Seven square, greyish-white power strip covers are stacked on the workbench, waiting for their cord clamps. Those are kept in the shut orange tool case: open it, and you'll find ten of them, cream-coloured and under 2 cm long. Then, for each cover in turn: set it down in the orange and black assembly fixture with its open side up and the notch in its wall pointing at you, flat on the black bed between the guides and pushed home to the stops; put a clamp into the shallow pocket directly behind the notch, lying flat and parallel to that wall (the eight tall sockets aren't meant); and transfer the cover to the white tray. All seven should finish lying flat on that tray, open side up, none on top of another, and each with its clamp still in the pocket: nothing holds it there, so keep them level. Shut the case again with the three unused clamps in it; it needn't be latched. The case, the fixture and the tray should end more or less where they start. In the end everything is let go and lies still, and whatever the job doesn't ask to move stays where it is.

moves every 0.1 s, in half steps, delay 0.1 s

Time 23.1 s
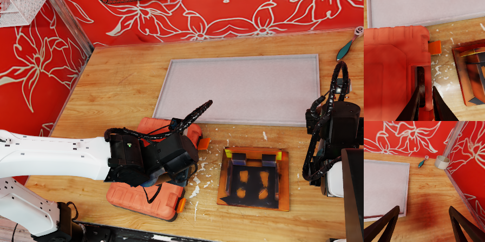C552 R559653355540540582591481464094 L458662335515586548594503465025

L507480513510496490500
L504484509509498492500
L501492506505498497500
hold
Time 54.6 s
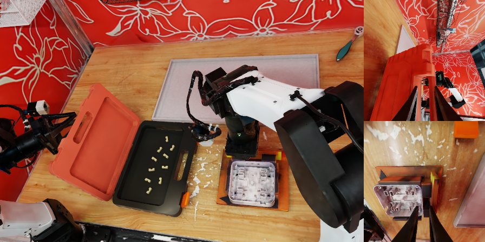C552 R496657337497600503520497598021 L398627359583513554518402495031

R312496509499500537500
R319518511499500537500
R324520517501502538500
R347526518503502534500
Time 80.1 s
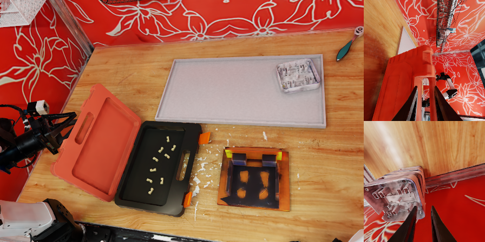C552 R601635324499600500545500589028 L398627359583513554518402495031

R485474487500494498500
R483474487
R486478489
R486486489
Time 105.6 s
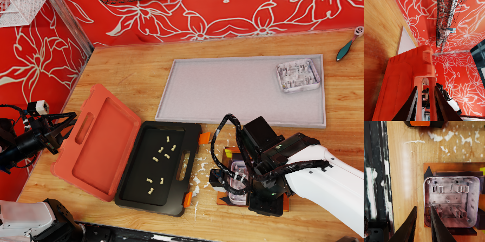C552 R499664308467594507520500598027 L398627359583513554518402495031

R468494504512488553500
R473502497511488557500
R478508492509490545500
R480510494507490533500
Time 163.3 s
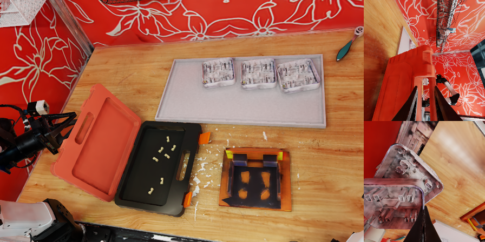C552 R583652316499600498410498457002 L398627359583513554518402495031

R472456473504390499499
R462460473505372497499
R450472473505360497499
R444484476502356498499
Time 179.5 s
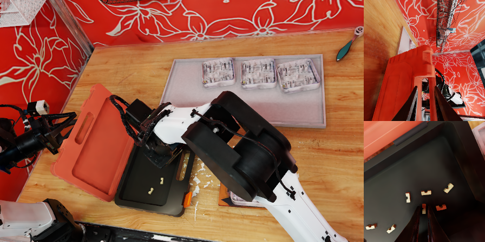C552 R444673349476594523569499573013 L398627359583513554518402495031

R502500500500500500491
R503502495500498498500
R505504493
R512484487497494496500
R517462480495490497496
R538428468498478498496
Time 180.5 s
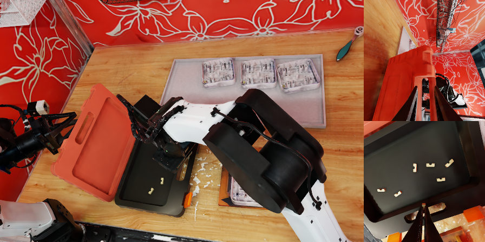C552 R457664339478596515558500581005 L398627359583513554518402495031

R621450419509450513496
R618458417509448513496
R614460418509448515496
R595464434511454516496
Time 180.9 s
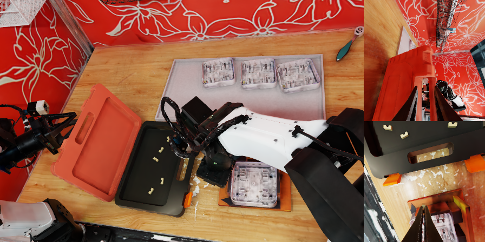C552 R482660323476597508542503591005 L398627359583513554518402495031

R581474443511458516496
R560488455511462514496
R553498461511464512496
R543504471513470512496
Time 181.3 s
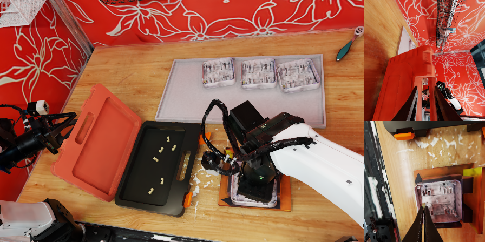C552 R499660312472596505528504596005 L398627359583513554518402495031

R537504480515474513496
R519504494513482512496
R505502505512488510496
R492496512512490510496
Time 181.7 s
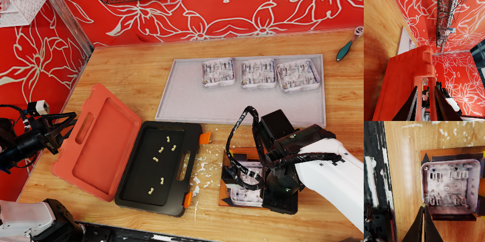C552 R507663307471596503521504598005 L398627359583513554518402495031

R487490515512492510496
R483484520512494510496
R484484524514496509496
R484482524512496510496
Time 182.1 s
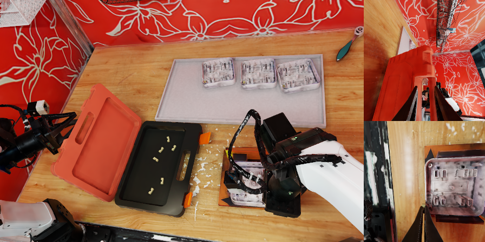C552 R508665306471596501519505598005 L398627359583513554518402495031

R484482524512496510496
R486484521512498510496
R489484518512500508496
R493488516509500504496
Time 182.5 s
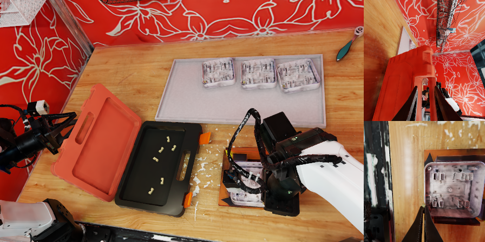C552 R507664307469595503517503598005 L398627359583513554518402495031

R496492511
R499496506
hold
hold
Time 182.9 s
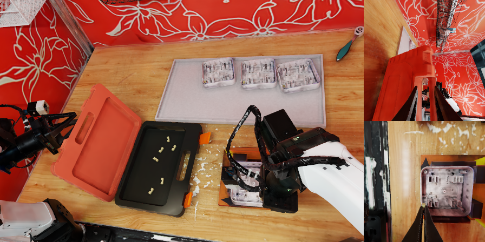C552 R506662309467594506517499599005 L398627359583513554518402495031

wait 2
R504504497
R505506497
R506510499
R505512497
R505514495
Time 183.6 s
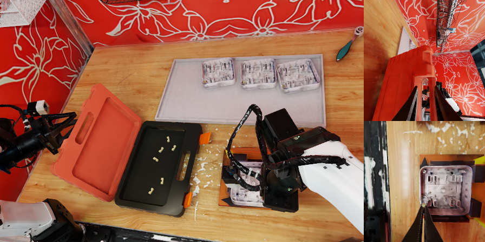C552 R506662309467594507518499598005 L398627359583513554518402495031

R503516493
R504516491
R504516489
R504514487
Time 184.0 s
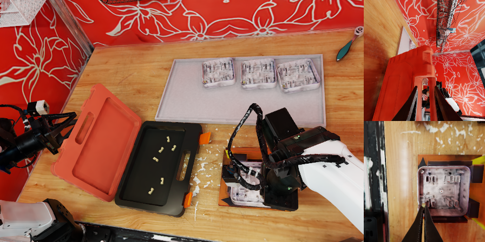C552 R506663310467594508518498598005 L398627359583513554518402495031

R504514487
R504514487
R504510489
R501506494
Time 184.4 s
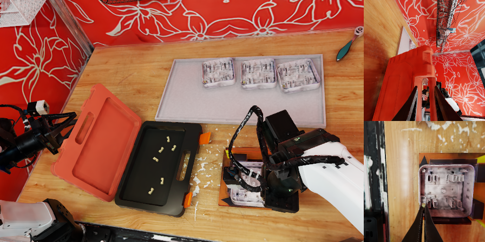C552 R506664309467594507517499598005 L398627359583513554518402495031

hold
hold
hold
hold
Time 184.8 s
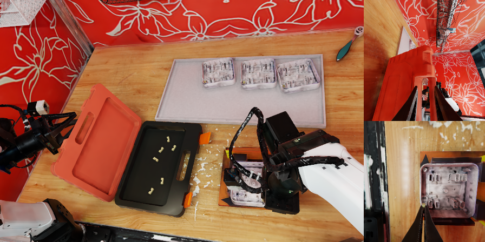C552 R507664308467594506517500598005 L398627359583513554518402495031

R500500500500500500514
R500500500500500500508
R502500498498500500505
R501500496
R502498500500502500500
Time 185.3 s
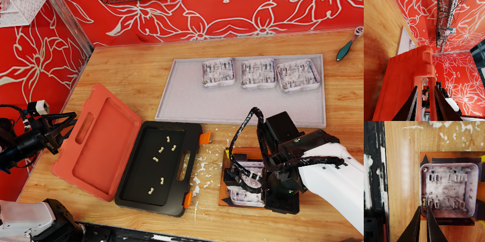C552 R507664308467594506517500598013 L398627359583513554518402495031

R501494504
R488494502500504500509
R474494503502506500509
R465494499500502500512
R463494497502500500507
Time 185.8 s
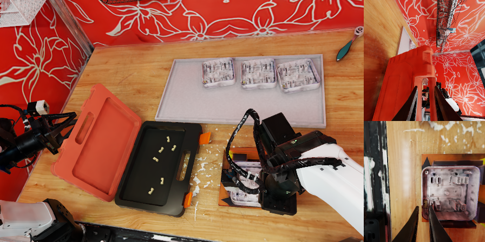C552 R504664308467594505517501599022 L398627359583513554518402495031

R478496502
R489494508504506499500
R500494512504506497500
R502496512504506497500
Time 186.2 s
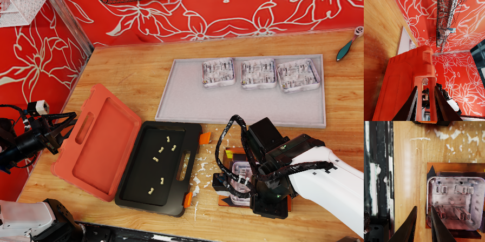C552 R500664306466594504516502599027 L398627359583513554518402495031

R502496510
R502496510
R500496510
R500494508
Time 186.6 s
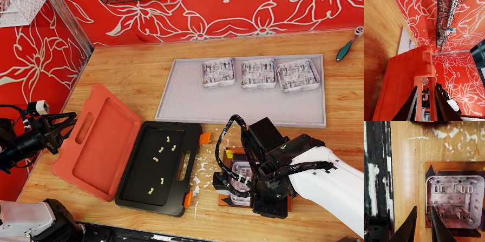C552 R501664307467594505518501598027 L398627359583513554518402495031

R497494507
R497494507
R499496504
hold
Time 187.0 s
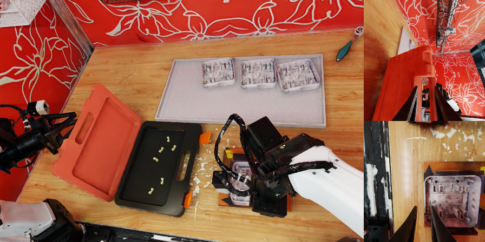C552 R501664307468594506518500598027 L398627359583513554518402495031

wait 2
R487506507502498502500
R474512511505496503500
R479522506502496502500
R489528498498498500500
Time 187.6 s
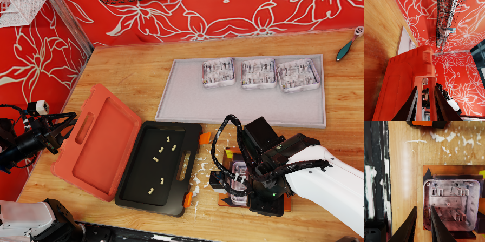C552 R499665308467594506516499599027 L398627359583513554518402495031

R501524494
R504520489
R504516489
R504514489
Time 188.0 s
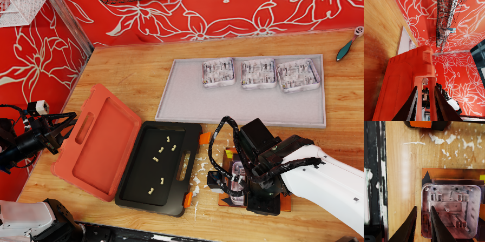C552 R497666309466594507516498599027 L398627359583513554518402495031

R506514487
R506514487
R506512489
R503506493
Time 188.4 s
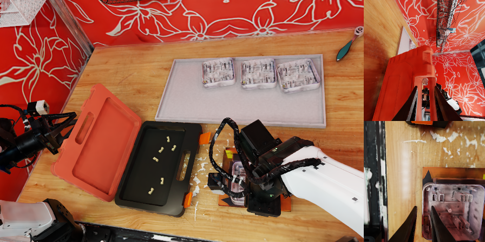C552 R498667308467594506516499599027 L398627359583513554518402495031

R501504496
hold
hold
hold
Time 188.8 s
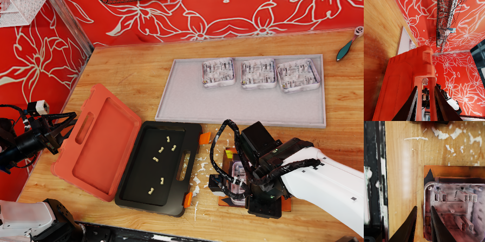C552 R498668308467594505516500599027 L398627359583513554518402495031

hold
hold
R498498498500500500483
R498500498500500500483
R499500496500500500481
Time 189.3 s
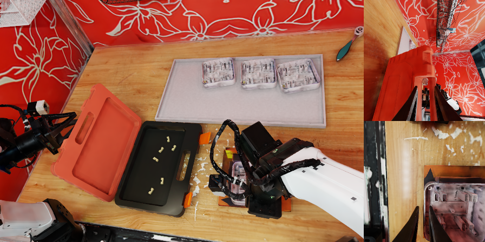C552 R498668308467594505516500599016 L398627359583513554518402495031

R501500496500498500489
R503498493498498498500
R502496491
R504490487497500496500
R504484481
R504472477495500497499
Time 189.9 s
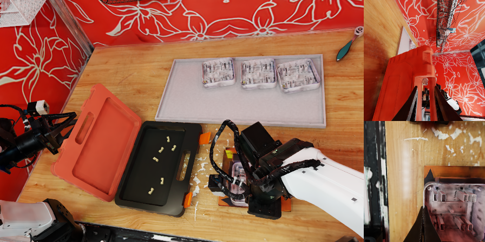C552 R498668307467594505516500599002 L398627359583513554518402495031

R503460475
R504450479
R503442485
R503440493
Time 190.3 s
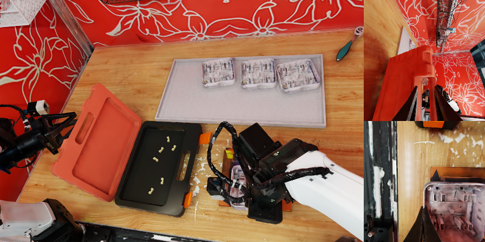C552 R498663304467594504516502599002 L398627359583513554518402495031

R502442500
R504450520504510497499
R505458536506520499499
R512468559508550498499
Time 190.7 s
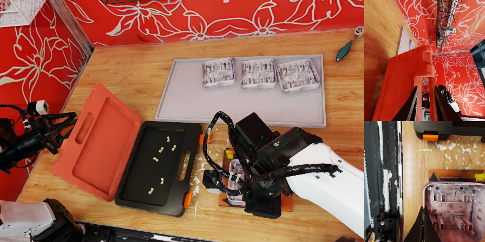C552 R497656305467594504518502598002 L398627359583513554518402495031

R516476580506574499499
R523482604506594501499
R525482626508606500499
R530480639511610502499
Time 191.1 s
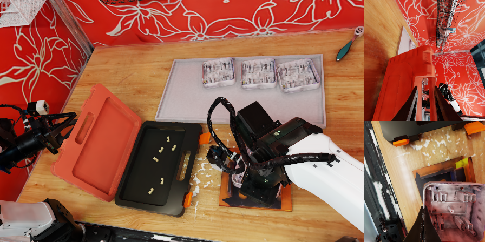C552 R500655314472595513549503587002 L398627359583513554518402495031

R533476646513612502499
R540478649514614499499
R546478648514614499499
R555480646512612498499
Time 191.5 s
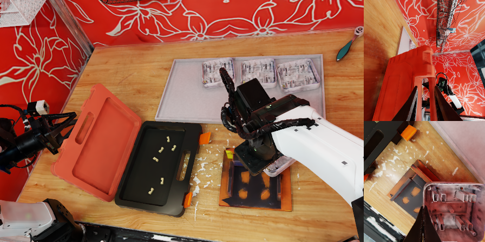C552 R504655332484596524587502549002 L398627359583513554518402495031

R563480642511612496499
R563482634511602496499
R559486625511592496499
R554494608509560496499
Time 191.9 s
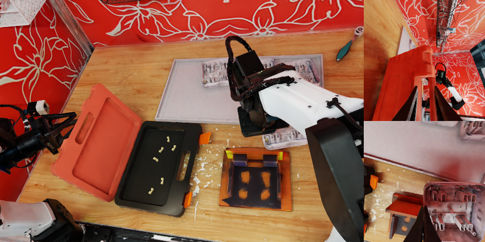C552 R511655352499596529600501499002 L398627359583513554518402495031

R550500598509532496499
R552510586507514496499
R554514585509506496499
R550512576509502494499
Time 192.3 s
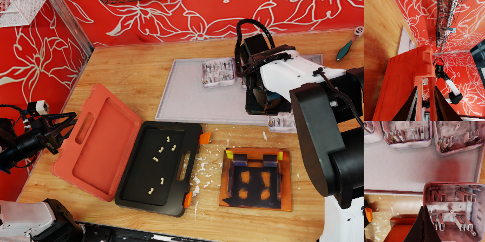C552 R518658365505596529598501479002 L398627359583513554518402495031

R542510567507500495499
R526498548507498495499
R513490536509498496499
R507484525507498496499
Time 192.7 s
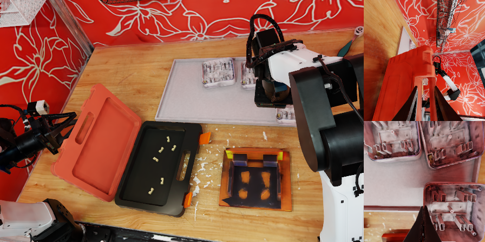C552 R524662372507596528597500477002 L398627359583513554518402495031

R507484523507498496499
R507484523507498496499
R506486521507498496499
R507490517505498497499
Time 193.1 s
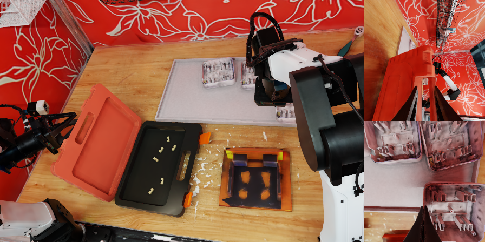C552 R524661373506595530597500478002 L398627359583513554518402495031

R508494511
R507498507
R505500503
hold
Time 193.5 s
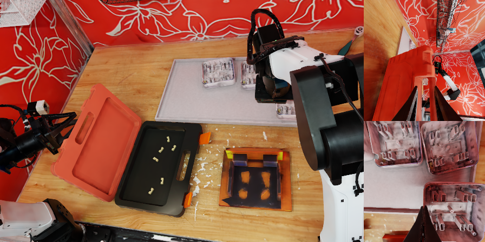C552 R524660375507595531598500479002 L398627359583513554518402495031

hold
hold
hold
hold
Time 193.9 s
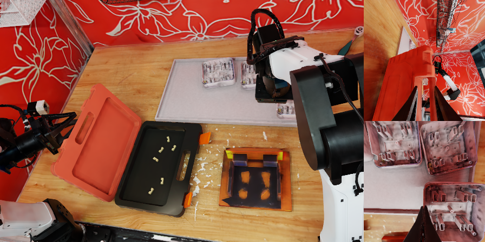C552 R525660375507595532598500478002 L398627359583513554518402495031

R501514506502500500499
R503528514504498497499
R505532513500498498499
R505532507
R507522507494500499499
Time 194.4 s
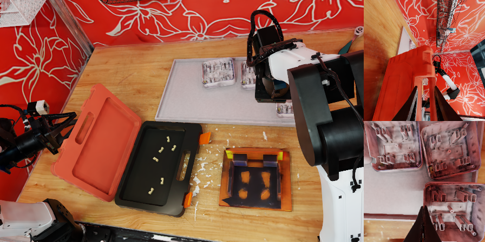C552 R525663377508594533598499479002 L398627359583513554518402495031

R507508515
R507500523
R507500523500500500499
R506504511
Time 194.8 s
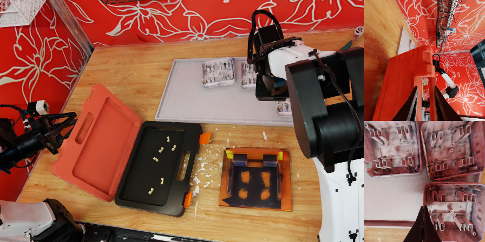C552 R526665381508594533598499479002 L398627359583513554518402495031

R504508499
R503506493
R501504494
R501504494
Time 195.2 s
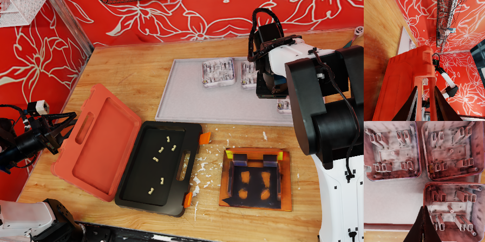C552 R526665382509594533598498479002 L398627359583513554518402495031

R501504494
R501504494
R501504496
R501504494
R501504494
R501502496
R501504496
R499502494
R497502496
R497502496
R497502496
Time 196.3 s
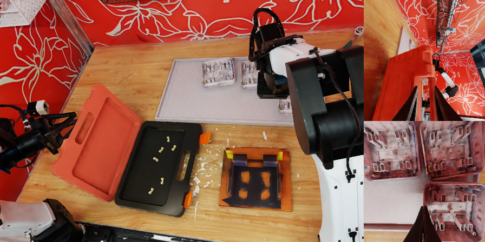C552 R527665382509594532598498479002 L398627359583513554518402495031

R498502498
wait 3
R498510498502500502499
R498520500
R500522498
R499518504504500501499
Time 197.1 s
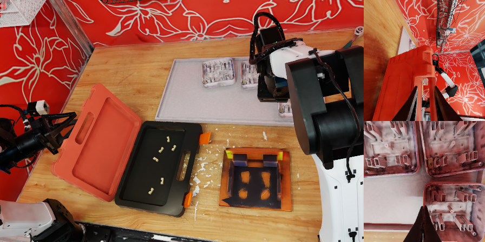C552 R527667380508595530598498479002 L398627359583513554518402495031

R500510508
R498502511
R498500513
R498500511
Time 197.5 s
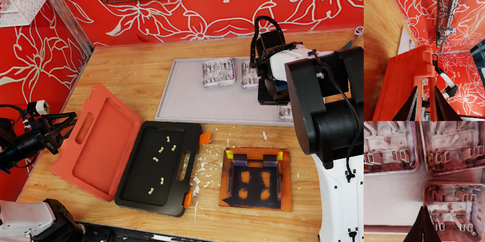C552 R527669379508595530598498479002 L398627359583513554518402495031

R500500510
R500500510
R500500508
R499500506
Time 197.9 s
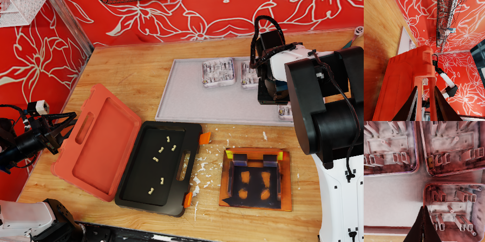C552 R527669380508595531598499479002 L398627359583513554518402495031

hold
hold
hold
hold
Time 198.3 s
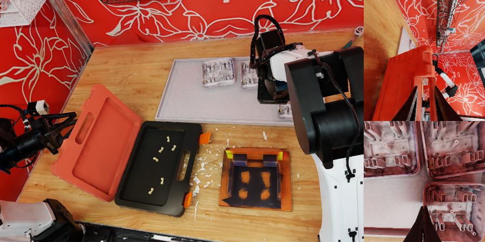C552 R527669381508594532598499479002 L398627359583513554518402495031

R500500498498500498515
R500500498498500498515
R502498498498500498515
R504498497498502498505
R503494495
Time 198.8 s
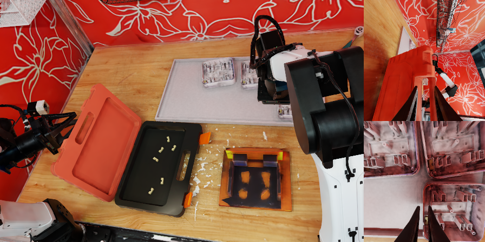C552 R527669381508594532598499479018 L398627359583513554518402495031

R503492493
R503484495496502499500
R503474495
R502462498
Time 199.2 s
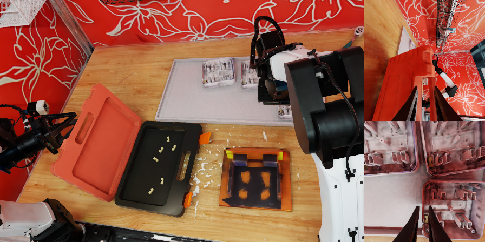C552 R527669380508595530598498479019 L398627359583513554518402495031

R502454498
R501446496
R501438496500500500500
R501424494500494500500
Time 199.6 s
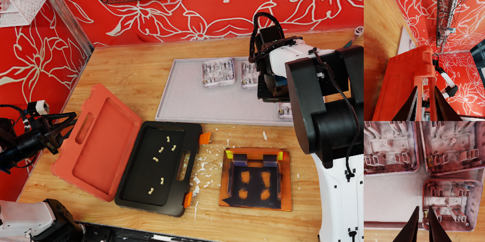C552 R527666379508596528598498479019 L398627359583513554518402495031

R502410489500488502500
R528402466498466502500
R555398440495446505500
R589408415491432504500
